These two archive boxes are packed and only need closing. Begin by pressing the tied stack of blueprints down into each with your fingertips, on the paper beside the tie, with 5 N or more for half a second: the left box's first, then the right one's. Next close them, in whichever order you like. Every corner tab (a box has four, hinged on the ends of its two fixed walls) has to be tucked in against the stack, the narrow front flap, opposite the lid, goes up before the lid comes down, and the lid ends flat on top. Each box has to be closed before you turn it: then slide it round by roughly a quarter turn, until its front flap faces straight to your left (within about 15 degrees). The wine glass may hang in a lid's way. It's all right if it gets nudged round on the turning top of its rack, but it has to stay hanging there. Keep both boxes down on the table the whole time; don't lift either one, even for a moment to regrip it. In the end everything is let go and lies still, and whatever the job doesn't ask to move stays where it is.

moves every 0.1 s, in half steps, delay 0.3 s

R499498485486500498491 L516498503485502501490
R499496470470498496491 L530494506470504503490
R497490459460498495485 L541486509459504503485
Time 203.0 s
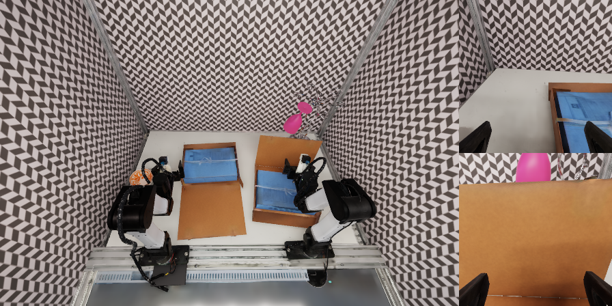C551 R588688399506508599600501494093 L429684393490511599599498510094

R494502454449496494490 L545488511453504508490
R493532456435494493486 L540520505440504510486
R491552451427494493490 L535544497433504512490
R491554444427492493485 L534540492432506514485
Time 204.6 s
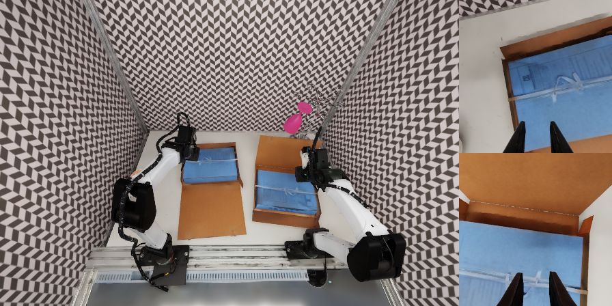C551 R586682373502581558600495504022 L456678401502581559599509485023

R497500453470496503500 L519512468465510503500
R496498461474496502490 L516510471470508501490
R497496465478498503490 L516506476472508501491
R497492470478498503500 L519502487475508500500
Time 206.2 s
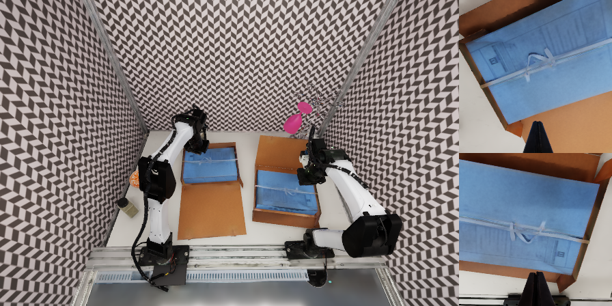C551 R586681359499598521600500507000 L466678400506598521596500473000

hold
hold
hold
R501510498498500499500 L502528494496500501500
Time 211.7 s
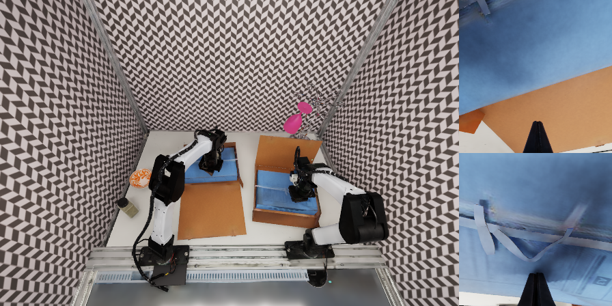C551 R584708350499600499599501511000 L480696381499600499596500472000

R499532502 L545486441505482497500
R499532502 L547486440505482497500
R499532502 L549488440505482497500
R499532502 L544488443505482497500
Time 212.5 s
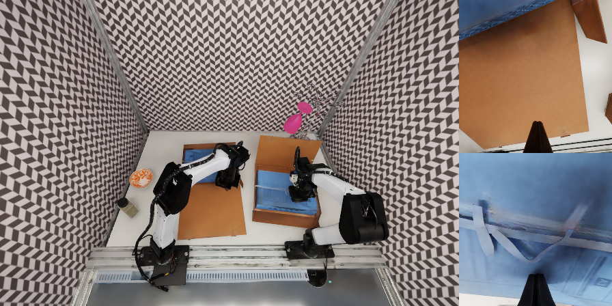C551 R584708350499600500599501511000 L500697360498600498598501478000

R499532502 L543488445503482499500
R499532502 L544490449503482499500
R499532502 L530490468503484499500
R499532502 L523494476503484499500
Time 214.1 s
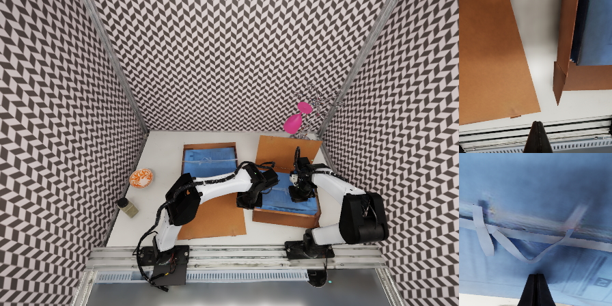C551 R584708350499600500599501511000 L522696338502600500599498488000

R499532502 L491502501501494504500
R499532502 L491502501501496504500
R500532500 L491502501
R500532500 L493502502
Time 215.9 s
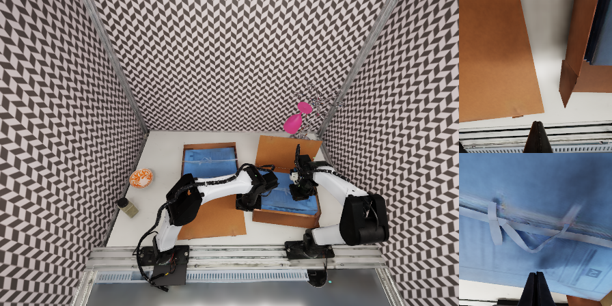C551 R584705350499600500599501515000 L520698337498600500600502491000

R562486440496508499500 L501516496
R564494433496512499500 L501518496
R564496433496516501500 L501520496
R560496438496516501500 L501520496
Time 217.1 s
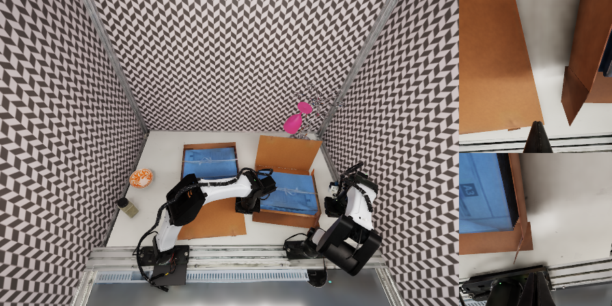C551 R612698327499600500598501482000 L520705336500600500600500491000

R506534508503482497500 L499518496
R506528508503484497500 L497518495
R506522508504486495500 L497518495
R506520508503488497500 L497518495
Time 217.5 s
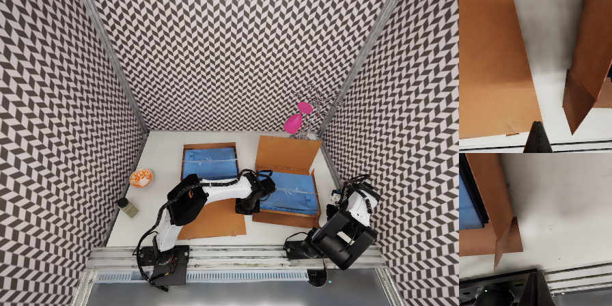C551 R614705323497600499598503480000 L521707336500600500600500491000

R504518508503488497500 L497516495
R504516506503490499500 L497516495
R503516505503490499500 L496516494
R501514504503490499500 L496516494
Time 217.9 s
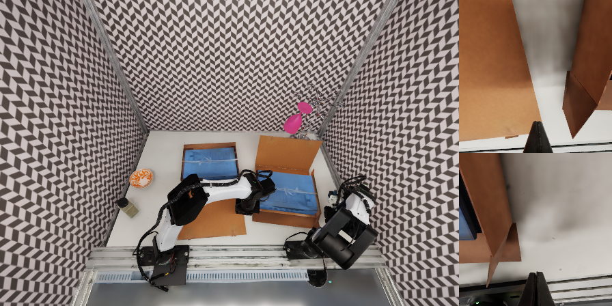C551 R614709323498600500599502485000 L521708337500600501600500491000

R501508504503492499500 L496514494
R501502504503494499500 L496512494
R501498503 L496512494
R501498503 L496512494
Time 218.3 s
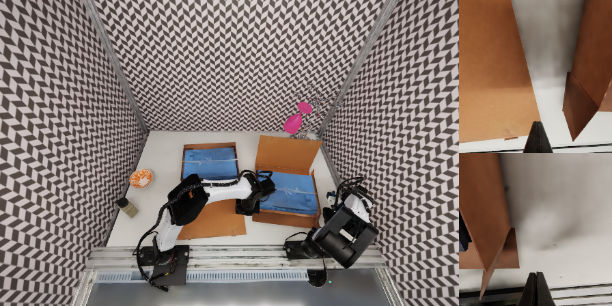C551 R615712324498600500599502487000 L521709337500600501600500491000

L497508495
L499504497
hold
hold
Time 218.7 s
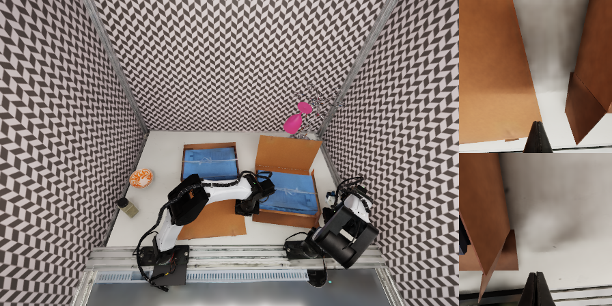C551 R615712324498600501599502489000 L520710336499600500600501491000

hold
hold
hold
R470500501 L521498499
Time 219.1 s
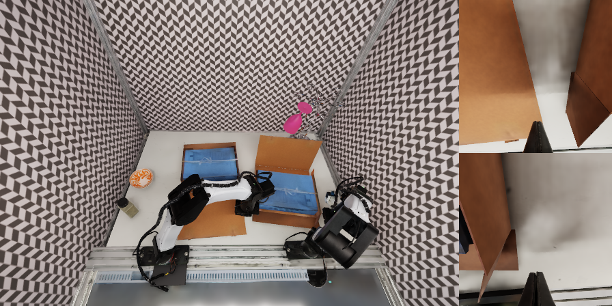C551 R615712324498600501600502490000 L520710336499600500600501491000

R441500502 L544498495
R440502497 L547498497
R437502500495510503500 L556492497
R438504509492514504500 L556488497
R441504525492512504500 L570488500
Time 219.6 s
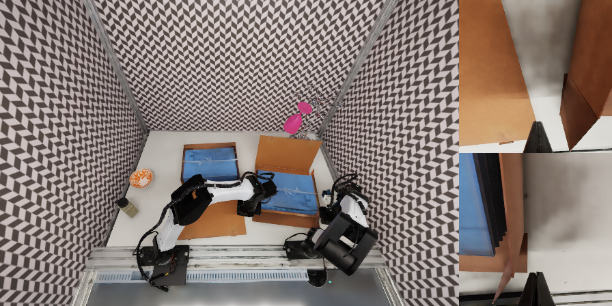C551 R610712326500600503600500496000 L524711336499600500600501490000

R458504532495516503500 L578490498
R480500523496520501500 L565492515
R493494521501518498500 L543492531
R496478505505516497500 L515490530498498506500
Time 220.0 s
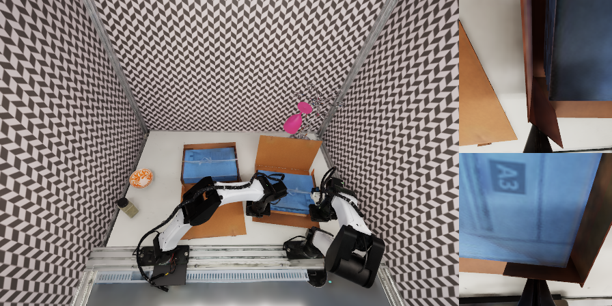C551 R602712329499600503600501499000 L532711336500600501600500490000

R494466492505510497500 L502486520498498506500
R489448488505502497514 L495476503
R485436489501494498506 L498466487
R473450491498480499505 L499444489
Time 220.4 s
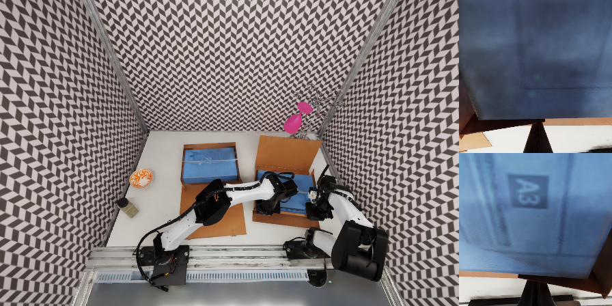C551 R598712330498600500600502493000 L543711339501600501600499490000

R465470491498470499500 L498424493500502500500
R460490487496464499505 L489428520503498499500
R461494489499462497500 L474442540503494499500
R465496493499462497500 L462464563504490499500
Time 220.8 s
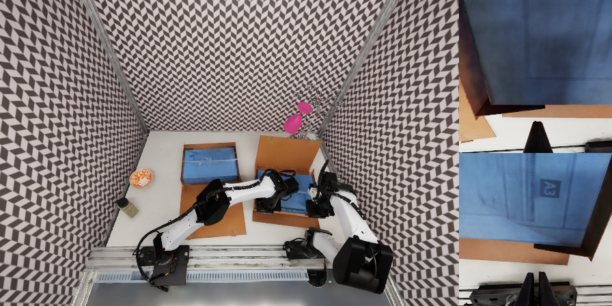C551 R595705330499600504600501501004 L544706338501600501600500491000

R466498495501462496500 L461470582506488496500
R468498496501460496505 L464470589509488492500
R468500496502460494505 L467470586509490490500
R470500496502460494505 L473466582511490487500
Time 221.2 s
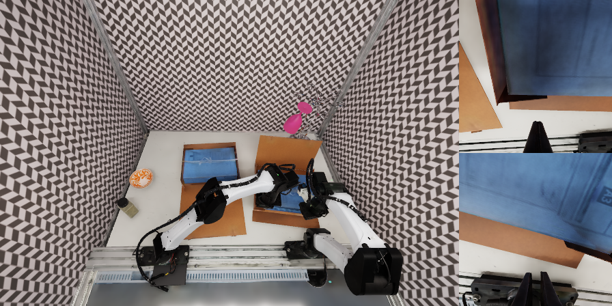C551 R588704330498600504597501524007 L541701343500600501600500495000

R471500499502460492500 L475464582511490485500
R470500503504460493500 L477460583511492485500
R469500505505458491500 L478458587512492483500
R467498510507460492505 L477458589512492483500
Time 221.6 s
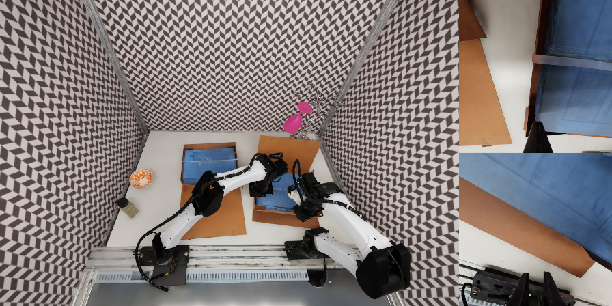C551 R582703329497600504588501547013 L535703356500600503600500504000

R467498512507460492505 L481460589514492483500
R463496517511460493506 L491482573514496483500
R460492520513458494500 L500510557514500483500
R453490522515458494505 L505538531511504487500
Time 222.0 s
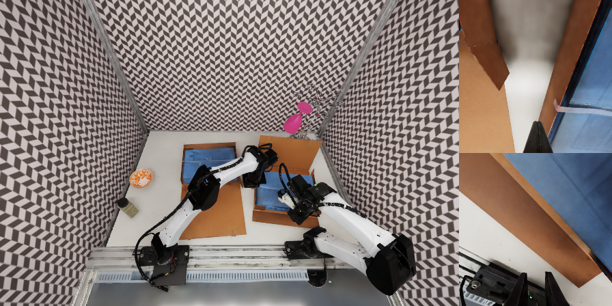C551 R577704328497600503576500565016 L530703367502600505599497510000

R450488524514458496500 L513548513511508487500
R444490524514460496506 L521514513513508485500
R442490523514460496500 L527480519514506482500
R434490522515458494507 L530454523514506482500
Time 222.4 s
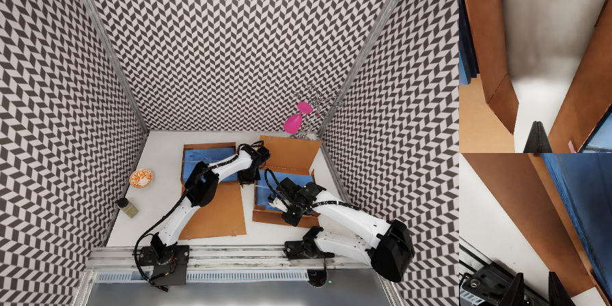C551 R570705328499600503556498583024 L525711375504600506599496514000

R427490522516458495505 L524452516513506485500
R423492523516460495507 L518454510510504489500
R421494522516464497505 L516454509510504489500
R444492524513476498500 L513460506508504490500
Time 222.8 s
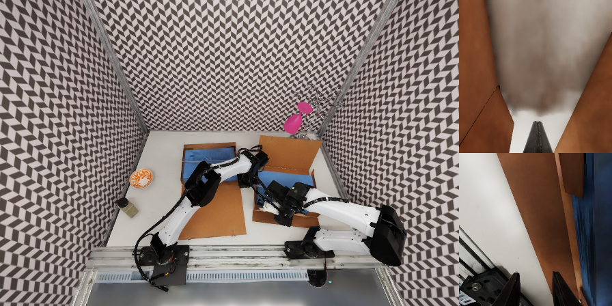C551 R561704329500600504534496594032 L526716375506599508599493513000

R459510522513482500505 L507474504504502493500
R472522520513488500505 L502494501
R475530517513488498500 L499510497
R489536513511492497500 L497512497
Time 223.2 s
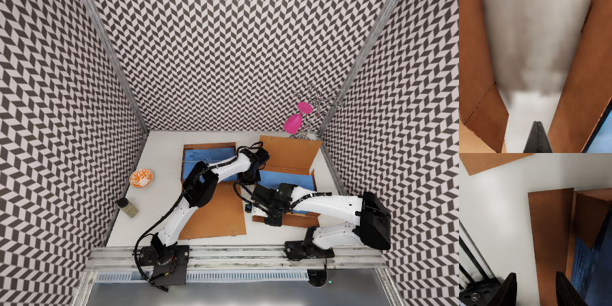C551 R550705330501600507516493598038 L528710377511599513599488511000

R498534514509496497500 L497512497
R502528513509498499500 L499512497
R502524513509498499500 L499510497
R504522514509500499500 L499510497
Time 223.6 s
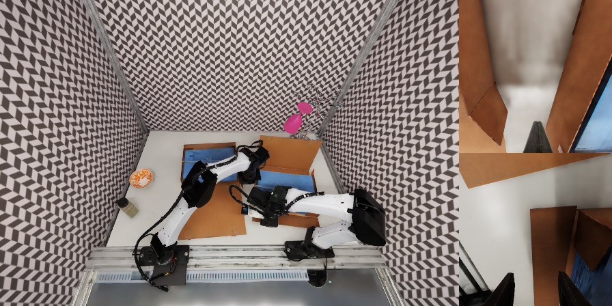C551 R547709331500600510511490599042 L528709377512598513599487510000

R504522512508500496500 L498510499
R504522512508500496500 L498510499
R506518513508500496500 L498510499
R507514511508500496500 L498510499
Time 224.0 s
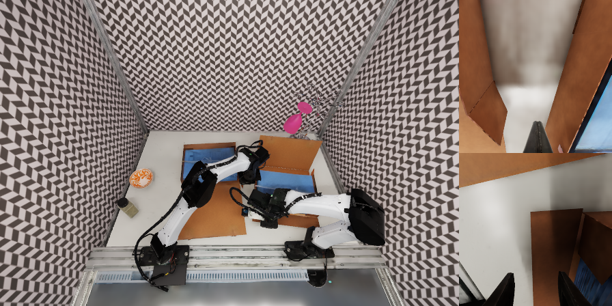C551 R547712331499599511510489599042 L528709377512598513599486510000

R504508512507500498500 L498510499
R504506512507502498500 L498508499
R505504510506502496500 L498506499
R507504511506502496500
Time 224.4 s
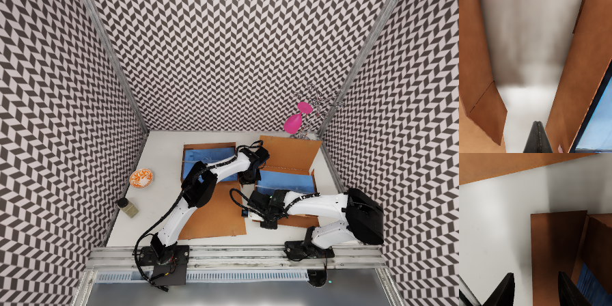C551 R547714331499599511509489599042 L528709377512598513599487510000

R506504508506502496500
R504502506
R503502503
hold
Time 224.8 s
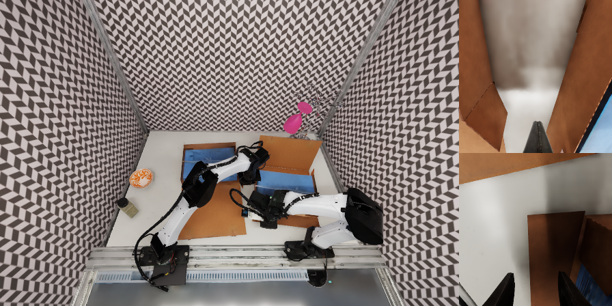C551 R547714332500599512509488599042 L528710377511599512599487510000

hold
hold
hold
hold
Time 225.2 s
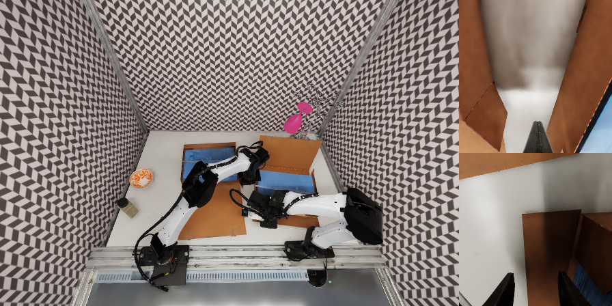C551 R548715333501599515509485599042 L528710377511599512599487510000

R509510499 L470500501
R520520498 L440500503
R523524499 L428492502
R515520505 L429460523509502490500
R502512513502498507500 L432446533513502487500
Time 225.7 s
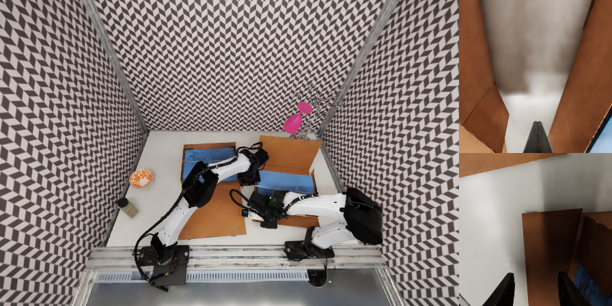C551 R549716332502599514509486599042 L526714375509599510599490511000

R495506515502498507500 L455448529514504488500
R496506520503498505500 L474458540512506489500
R498508525 L487464553511508491500
R498504533 L500466546509508490500
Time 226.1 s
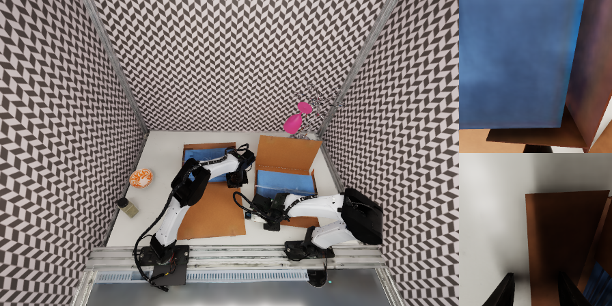C551 R553719331504599513510487599042 L511715375506600508599493514000

R500502540505498504500 L510466539509506492500
R498496537506498502500 L512462508506504494500
R498492533506496500500 L513456485506504496500
R497484528506496500500 L509436484505506497500
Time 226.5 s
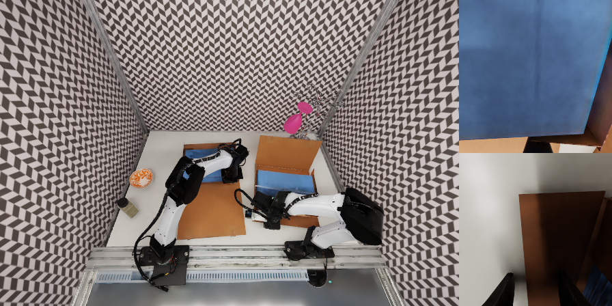C551 R553720332502599511510489599042 L507713380509599510599490512000

R496476524506496500500 L506412487507508498500
R494468523506498502500 L488400492509510499500
R494460523506498502500 L471398499511512497500
R495454528506498502485 L446418497511510497500
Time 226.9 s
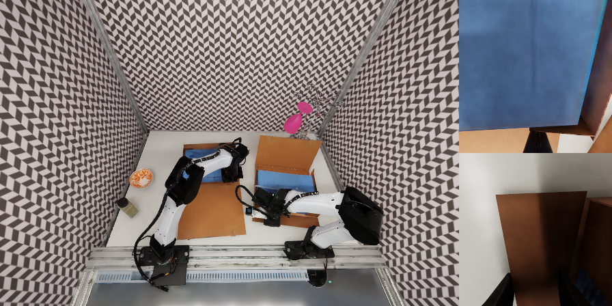C551 R553720335502599511510488599042 L507712380509599509599490511000

R494450530508498502485 L430442494511510499500
R497448541510498503479 L416466492508508502500
R499450548510498503487 L420474495508508502500
R498454563510498503487 L427472499511508499500
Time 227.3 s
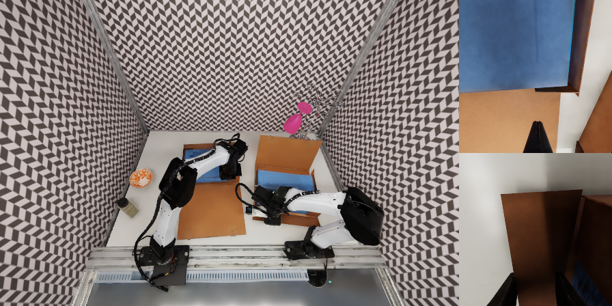C551 R553716335503600509509491599032 L503701377509599510599490507000

R498460569510496503494 L430470500513508498500
R501470549504494501500 L432468503515506499500
R500482525503494499500 L434468503515506499500
R497476501501494498500 L432470503515506499500
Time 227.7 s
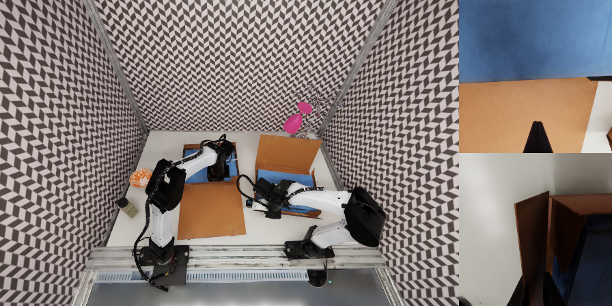C551 R553712340501599512511488599013 L490702375506600507600493506000

R497464491 L430474502515504499500
R491440510506496502500 L432474503515504499500
R484422529511496504500 L437474505513504500500
R486424537513498506500 L453474508513504500500
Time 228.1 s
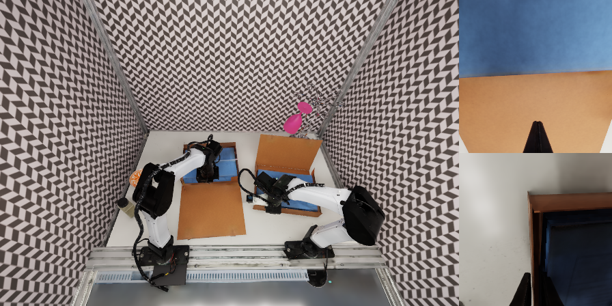C551 R553710345501599513511487599009 L478701373506599509600494506000

R484446554513500504500 L458476507513504500500
R484470566512500502500 L457478503513502500500
R481482582514502502500 L453478503513502500500
R474486592516500503500 L450476505513500500500
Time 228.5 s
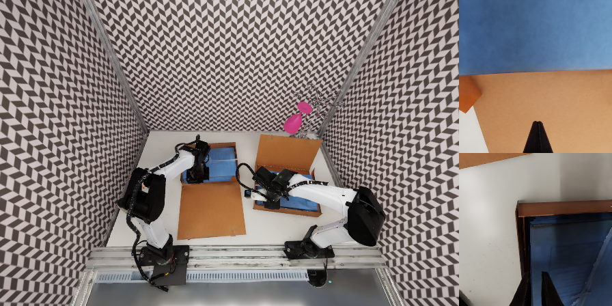C551 R550701349499598517510483598009 L467700371505599510600494507000

R468484599519500506500 L452476505513500500500
R463480601520498509500 L453478503511500499500
R461480605522498509500 L453478503511500499500
R463480606523498507500 L451478501511500499500
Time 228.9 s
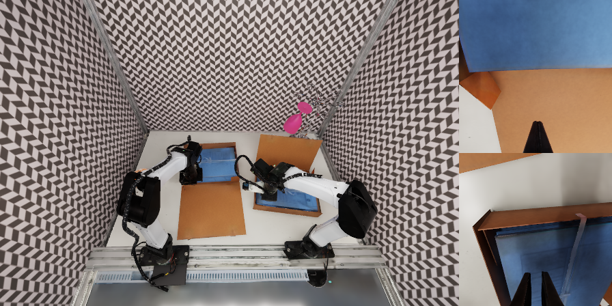C551 R548700359501598521512479597009 L459700370504599511599495509000

R463480606523498507500 L454480500511500499500
R463480606523496507500 L454480500511500499500
R463480608523496507500 L455480502511498499500
R465478606523496507500 L455480502511498499500
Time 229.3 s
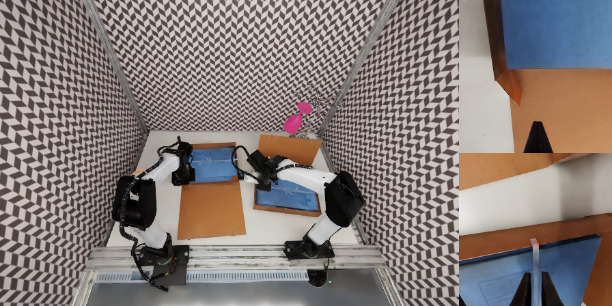C551 R543700372499596528514472595009 L450700369503599511599496513000

R464478608523496507500 L455482502511498499500
R464478608523496506500 L455486502513500500500
R467478607522496505500 L455488502513500500500
R467484607523494506500 L469502505513504500500
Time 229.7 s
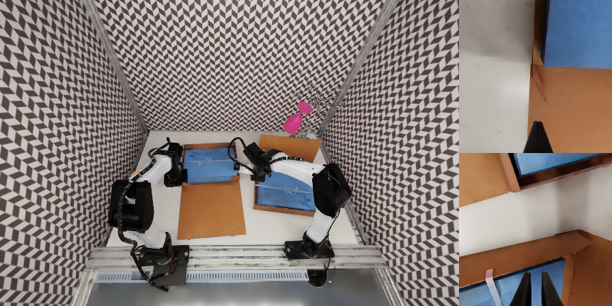C551 R538700386497594535514466593009 L442700368502599511599497517000

R469490606523494506500 L480514508513508500500
R472492598523494506500 L490522511513510500500
R477488577520494504500 L495510515513510500500
R485498552518496504491 L499508521513508500500
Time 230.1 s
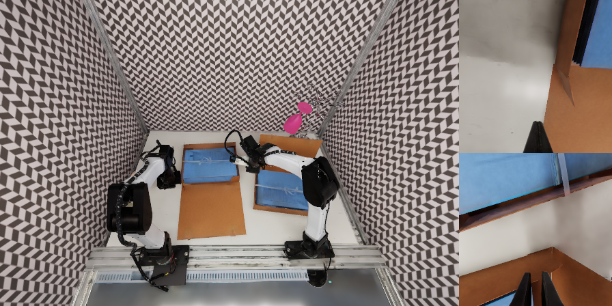C551 R534700399495591541513460590009 L435701366501599512598497520000

R491506535516496503491 L503508522513508500500
R495516528514496502500 L505512518510508501500
R500528519510496501500 L506512515508508501500
R501526517508496501500 L505510516508508501500
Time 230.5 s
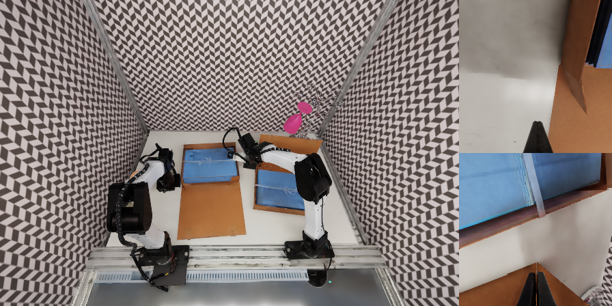C551 R531703408494588547512454588001 L434706365501599513599497516000

R498518518508498501500 L506508515508506501500
R498514520508498502500 L506506515508506501500
R498512518508498502500 L506504515506506500500
R501516515508498502500 L506504515506506500500
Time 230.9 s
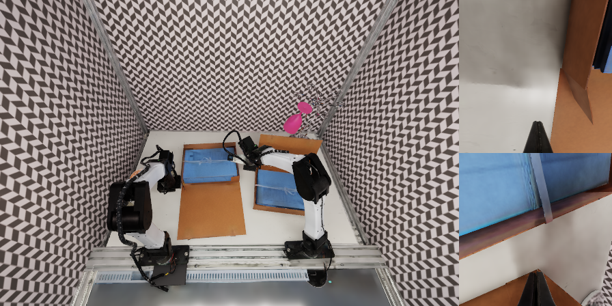C551 R531707409493587549511452587000 L434709366501599514599497515000

R501516515506498500500 L506504513506506500500
R501510515 L505502510506506500500
R501502517 L505498510506506500500
R501498515 L504496512506506500500
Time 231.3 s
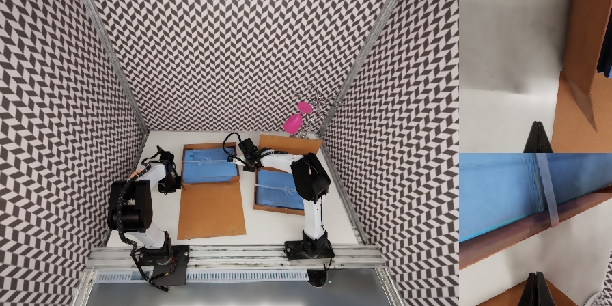C551 R531709409492586551511450586000 L434711366501599514599497514000

R501498515 L504494512506504500500
R502500513 L505494510506504500500
R501500511 L505494510504504499500
R499500508 L503494509
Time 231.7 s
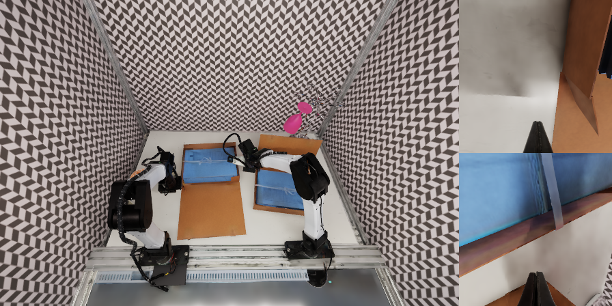C551 R531710409493586551511450586000 L434711366501599515599497513000

R501500504 L502494507
R501498503 L502496507
L502496507
L501496504
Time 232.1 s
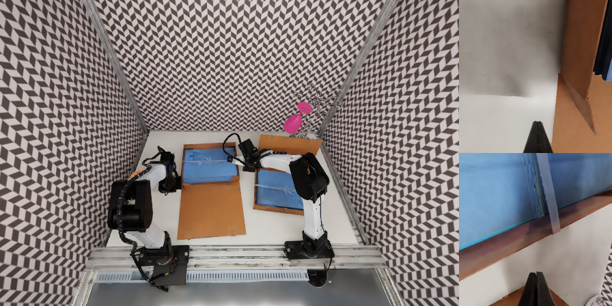C551 R530710411492585553510448585000 L434711367501599516599497511000

L501496504
L499496504
L499496502
L499496502
L499496504
L499496504
L499496504
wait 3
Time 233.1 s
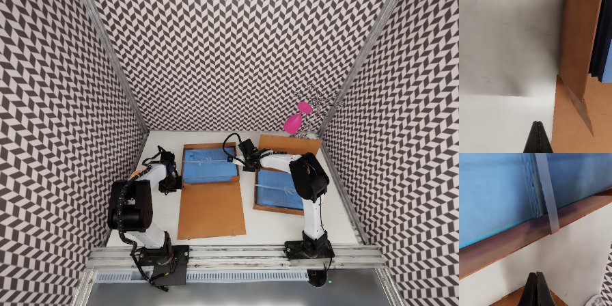C551 R530710411492585553510448585000 L434711367501599516599497511000

hold
R525498502 L529500507
R549498504 L556500514
R571500502 L580500520
R573490501 L585506517497494501500
R544480500503496505500 L552510509497490503500
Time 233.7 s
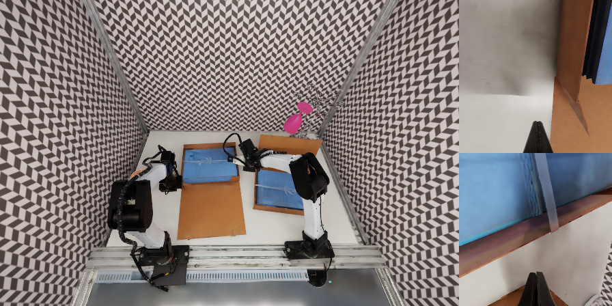C551 R532711411493585552510448585000 L436710368501598518600497509000

R556490489 L529510522497488501500
R561494482501494503500 L506508538497488503500
R544488481503492505500 L498508537497490503500
R523480474504490506500 L493508523496492505500
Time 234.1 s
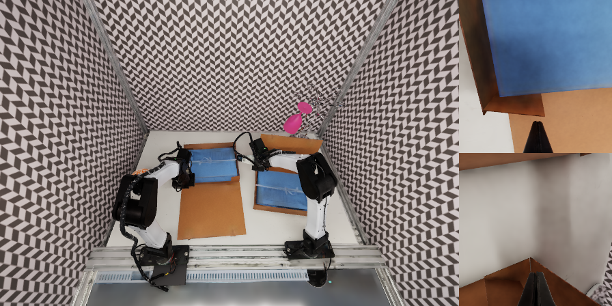C551 R544712413495585553513448585000 L450710372504598518600495505000

R504476470506492506500 L487508506494494504500
R490478459504492506500 L487496487494494504500
R480480458504492508500 L490484472494494504500
R475468486504492508500 L490458472497498501500
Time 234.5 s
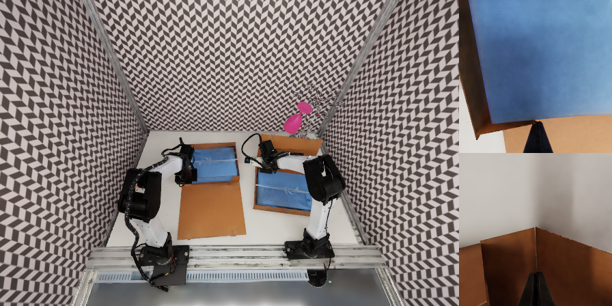C551 R554713409497586551512449585000 L452709378504598519600495507000

R479458508504494508500 L490430478503500497500
R486436512504494506500 L490414492506502494500
R491414510503492503500 L492410506506504489500
R518426497502490501500 L489434526505506485500
